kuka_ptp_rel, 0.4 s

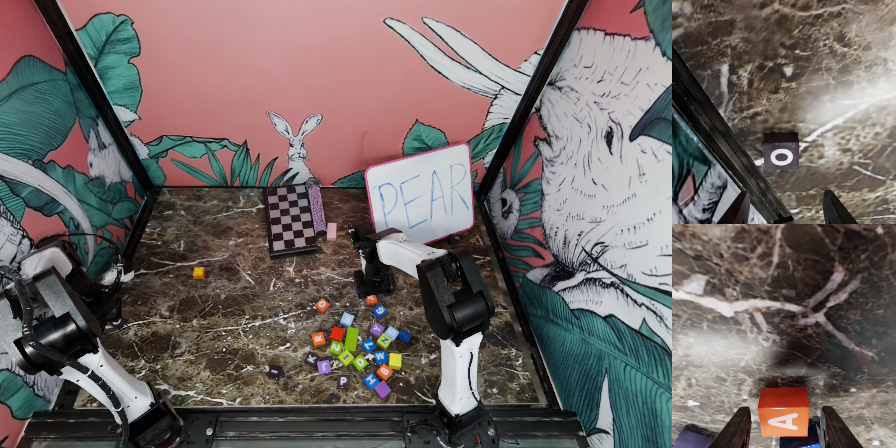R joints 24 115 77 -52 0 16, 328 -155 23, 0 0 -100, 15 -99 0, 45. L joints 40 105 73 -58 0 62, 252 511 64, -1 -1 -100, -39 -92 1, 47. Camera -136 -36 910, 63 -2 -78, -1 -100 2

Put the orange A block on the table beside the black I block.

R: PTP_REL {A1 -0.18, A2 -0.11, A3 -0.17, A4 0.01, A5 0.00, A6 -0.18}
L: GRIP(45.8)
